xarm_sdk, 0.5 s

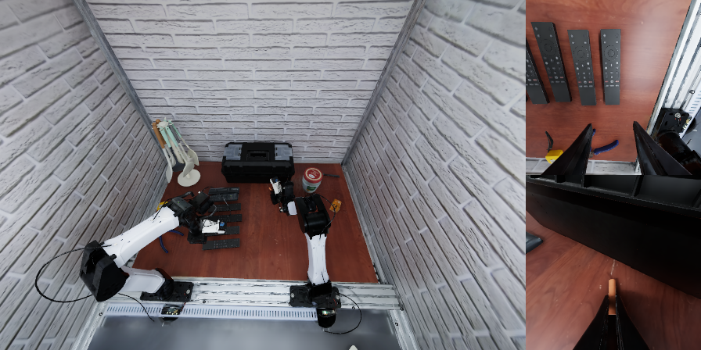R 517 -136 15, 72 45 -53, 52 -85 -2, 9. L 194 166 135, 1 -7 -100, -99 -11 -1, 55. Camera -112 -102 932, 63 2 -77, 3 -100 -1
right.set_servo_cartesian([517.2, -135.5, 14.8, -178.3, -58.1, 30.1])
right.set_gripper_position(83)
left.set_servo_cartesian([194.0, 165.9, 135.5, -179.7, -4.3, -83.7])
left.set_gripper_position(496)

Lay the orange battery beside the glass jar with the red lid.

right.set_servo_cartesian([474.7, -185.3, 66.4, -179.2, -59.5, 26.2])
right.set_gripper_position(0)
left.set_servo_cartesian([193.8, 166.5, 136.4, -179.8, -4.6, -83.8])
left.set_gripper_position(497)
